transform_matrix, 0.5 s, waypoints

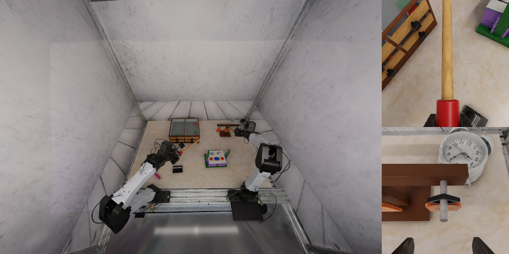R 485 -386 124, 69 -3 -72, -4 -100 0, 59. L 242 142 183, 49 -47 -73, -79 -59 -15, 20. Camera -117 59 902, 65 -1 -76, -1 -100 0
right matrix: 0.720 -0.039 0.692 0.485 -0.029 -0.999 -0.027 -0.386 0.693 -0.001 -0.721 0.124; gripper: 0.059
left matrix: 0.364 -0.790 0.493 0.242 -0.653 -0.594 -0.470 0.142 0.664 -0.151 -0.732 0.183; gripper: 0.020

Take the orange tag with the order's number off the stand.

right matrix: 0.696 -0.029 0.717 0.497 -0.017 -1.000 -0.023 -0.389 0.718 0.004 -0.697 0.127
left gripper: 0.010
